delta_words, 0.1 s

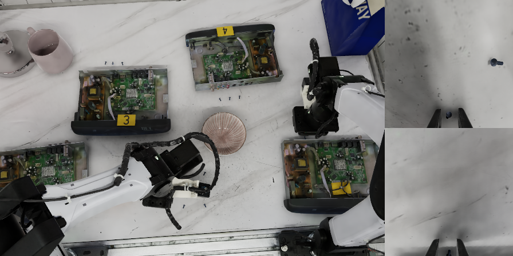R 296 816 268, 2 100 -1, 100 -2 0, 18. L -77 820 112, -1 100 0, -11 0 -99, 18. Camera 833, 0 95 32, 100 0 0

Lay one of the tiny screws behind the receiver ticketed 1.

R right 0 tipaway 0 open 1 L right 1 away 1 tipaway 0 close 18
